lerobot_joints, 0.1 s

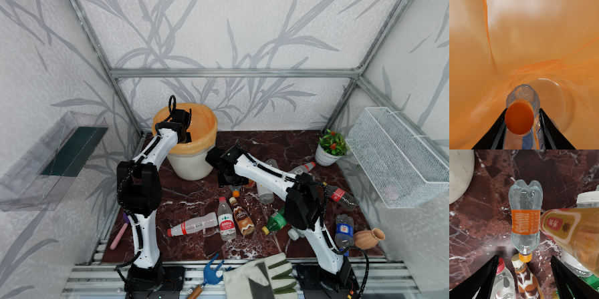R joints 49 134 121 -74 15 43, 344 15 90, 24 -12 -96, 6 -99 14, 76. L joints -8 121 108 -48 -16 -19, 524 272 146, 49 20 -85, 27 -96 -7, 44. Camera -49 59 795, 64 0 -77, -1 -100 0
{"right_j1.pos": 48.9, "right_j2.pos": 133.5, "right_j3.pos": 121.3, "right_j4.pos": -73.9, "right_j5.pos": 15.1, "right_j6.pos": 43.4, "right_grip.pos": 83, "left_j1.pos": -8.2, "left_j2.pos": 121.3, "left_j3.pos": 108.4, "left_j4.pos": -48.2, "left_j5.pos": -15.5, "left_j6.pos": -19.1, "left_grip.pos": 48}

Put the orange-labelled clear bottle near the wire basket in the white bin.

{"right_j1.pos": 48.0, "right_j2.pos": 133.7, "right_j3.pos": 115.8, "right_j4.pos": -67.1, "right_j5.pos": 15.0, "right_j6.pos": 42.4, "right_grip.pos": 78, "left_j1.pos": -8.7, "left_j2.pos": 119.1, "left_j3.pos": 109.8, "left_j4.pos": -49.5, "left_j5.pos": -15.0, "left_j6.pos": -18.5, "left_grip.pos": 49}
